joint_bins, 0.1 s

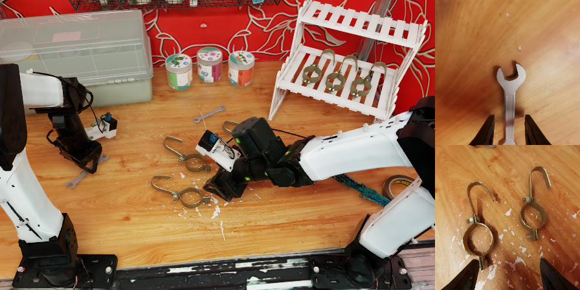R joints 54 83 33 5 -6 -8, 204 -3 66, 35 63 -69, 89 -46 3, 68. L joints 5 96 54 -48 -1 40, 267 327 18, -1 0 -100, -57 -82 0, 33. Camera -254 -4 708, 65 -1 -76, 0 -100 1

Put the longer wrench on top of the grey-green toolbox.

129 132 130 129 124 125 191 128 128 128 128 128 128 93
